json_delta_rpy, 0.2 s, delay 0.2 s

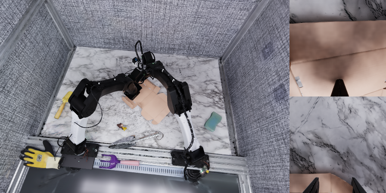R 499 23 43, 30 42 -85, 77 -63 -4, 46. L 369 35 15, 21 -19 -96, 74 -61 29, 0. Camera -106 -50 915, 46 3 -89, 9 -100 2

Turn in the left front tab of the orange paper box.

{"right": {"rotation": {"roll": 0.0, "pitch": -0.2, "yaw": 0.0}, "grip": 0.39}}
